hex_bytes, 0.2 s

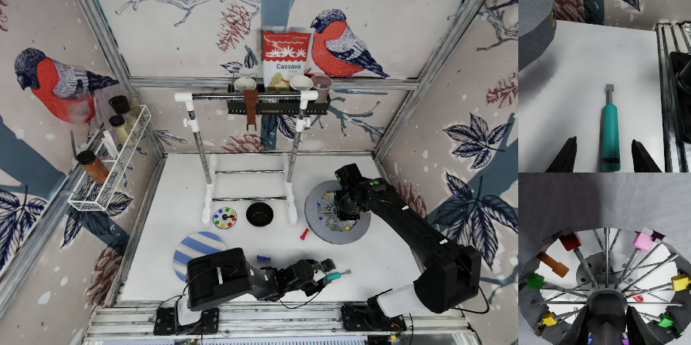R 306 728 420, 3 95 31, 3 31 -95, 32. L 242 834 224, 85 46 26, 29 1 -96, 47. Camera 894, 1 77 63, 100 -1 0

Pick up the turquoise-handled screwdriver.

8738248417677D888FFFF800800800800800800886
